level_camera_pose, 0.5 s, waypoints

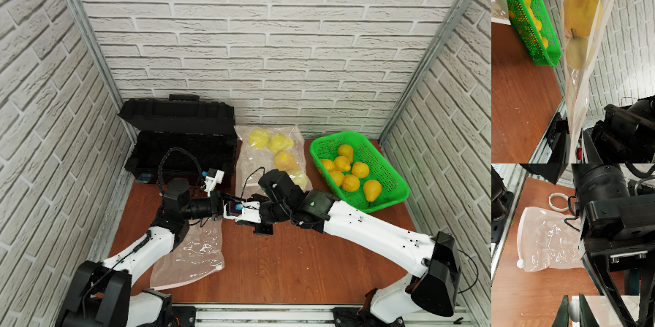R -11 664 332, -73 67 14, -4 -25 97, 10. L -8 659 383, 98 8 19, 13 -96 -25, 14. Camera 895, 1 78 63, 100 -1 0
R497666333427567514496475597010 L498665346598508519513404475014

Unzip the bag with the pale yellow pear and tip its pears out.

R515669333428568512494477597000 L498663347597506523513405472000
